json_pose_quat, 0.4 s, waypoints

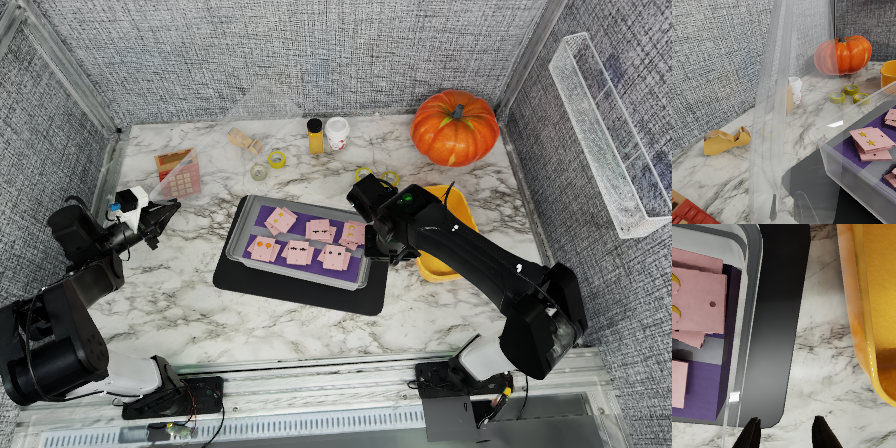R 249 -160 130, 19 -7 -98, -11 -99 4, 28. L 363 290 183, 65 -76 -9, -76 -63 -15, 12. Camera -87 -25 889, 47 -3 -88, -6 -100 0
{"right": {"position": [0.249, -0.160, 0.130], "rotation": [0.028, 0.993, -0.054, 0.098], "gripper": 0.028}, "left": {"position": [0.363, 0.290, 0.183], "rotation": [0.234, 0.645, -0.360, 0.632], "gripper": 0.012}}

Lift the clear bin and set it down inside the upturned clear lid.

{"right": {"position": [0.245, -0.107, 0.133], "rotation": [0.065, 0.981, 0.134, 0.128], "gripper": 0.027}, "left": {"position": [0.362, 0.305, 0.175], "rotation": [0.324, 0.716, -0.198, 0.586], "gripper": 0.000}}
